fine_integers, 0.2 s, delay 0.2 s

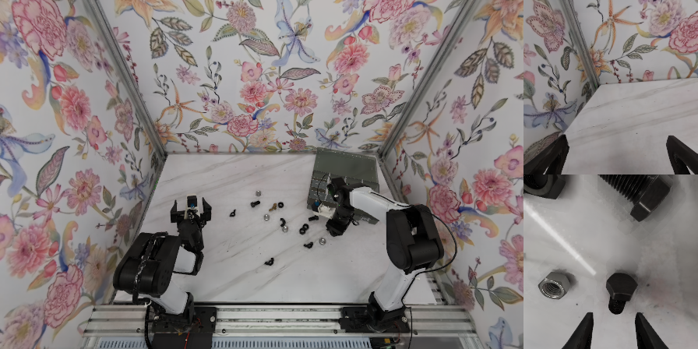R 300 -233 37, -4 -2 -100, 78 -62 -2, 39. L 361 329 143, 96 29 -5, 27 -94 -23, 95. Camera -126 57 890, 64 0 -77, 0 -100 0
30007,-23275,3733,-28259,-13633,689,3903,36149,32942,14343,-20455,-671,-18870,9460

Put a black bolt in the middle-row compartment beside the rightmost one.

30850,-23049,1740,-28267,-13836,51,3992,36160,32940,14363,-20451,-674,-18879,9460
